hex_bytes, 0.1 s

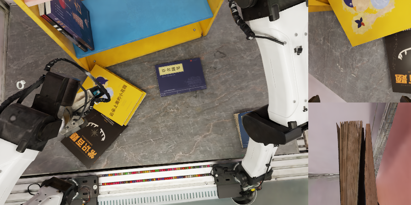R 26 269 407, -66 10 75, 5 99 -9, 21. L -255 578 95, -22 92 32, 48 39 -79, 86. Camera 756, 0 98 18, 100 0 0

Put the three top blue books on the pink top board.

82984480F7DA7FD800FFF80080080080080080012F
